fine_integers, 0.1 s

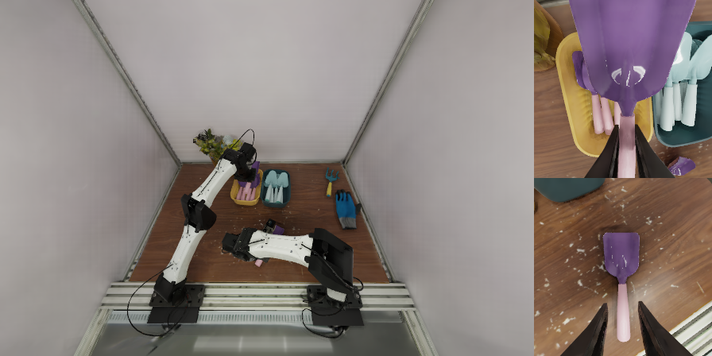R 175 -40 77, 39 -26 -88, -52 -85 2, 43. L 493 49 132, 29 -12 -95, -18 -98 7, 20. Camera -49 -60 800, 64 2 -77, 1 -100 -2
17477,-4033,7670,28042,-7812,6853,4253,49333,4898,13249,29953,-2528,4661,1991

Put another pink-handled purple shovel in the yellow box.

17478,-4026,7669,28044,-7814,6853,4348,50851,4376,10497,29825,-2354,5044,0
